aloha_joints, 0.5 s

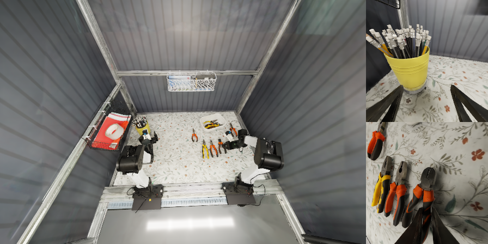R joints -17 97 47 -29 -32 -27, 309 -297 26, 29 48 -83, 31 -86 -39, 15. L joints 1 99 19 70 -11 -3, 401 344 117, 96 21 -16, 22 -97 4, 89. Camera -119 76 884, 64 -2 -77, -4 -100 0
[0.020, 1.723, 0.338, 1.228, -0.200, -0.060, 1.00, -0.292, 1.689, 0.818, -0.506, -0.562, -0.476, 0.17]

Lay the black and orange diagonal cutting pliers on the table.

[0.020, 1.723, 0.338, 1.228, -0.200, -0.060, 1.00, -0.295, 1.702, 0.795, -0.529, -0.623, -0.480, 0.00]
